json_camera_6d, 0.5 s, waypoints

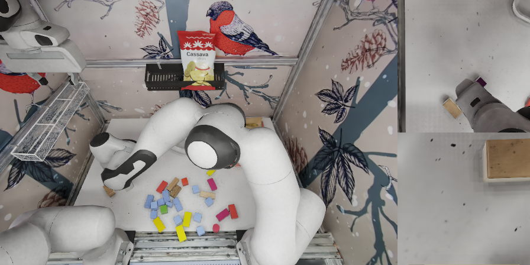R -352 212 835, -2 67 74, -66 -57 49, 57. L -413 -151 527, 0 67 74, 100 0 -1, 78. Camera 881, 0 -65 -76
{"right": {"position": [-0.352, 0.212, 0.835], "rotation": [-0.750, 0.480, -0.455, -0.661, -0.568, 0.490], "gripper": 0.057}, "left": {"position": [-0.413, -0.151, 0.527], "rotation": [0.007, -0.745, 0.667, 1.000, 0.003, -0.007], "gripper": 0.078}}

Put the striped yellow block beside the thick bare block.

{"right": {"position": [-0.412, 0.230, 0.872], "rotation": [-0.749, 0.506, -0.428, -0.663, -0.571, 0.484], "gripper": 0.051}, "left": {"position": [-0.413, -0.150, 0.526], "rotation": [0.005, -0.744, 0.668, 1.000, 0.001, -0.005], "gripper": 0.077}}
